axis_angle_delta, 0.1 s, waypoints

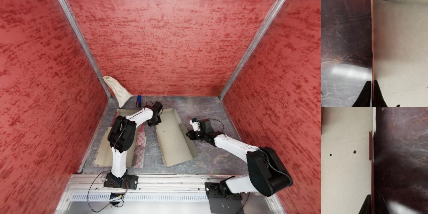R 321 -120 50, 37 51 -78, 30 -86 -42, 8. L 397 140 39, 20 -4 -98, 34 -93 11, 2. Camera -43 67 800, 63 4 -77, 8 -100 1

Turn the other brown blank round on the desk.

right position: 0.0 0.0 0.3; rotation: 0.57 -0.61 -0.55 0.5; gripper: 0.0
left position: 0.0 0.0 0.0; rotation: 0.95 -0.01 -0.32 0.3; gripper: 0.0
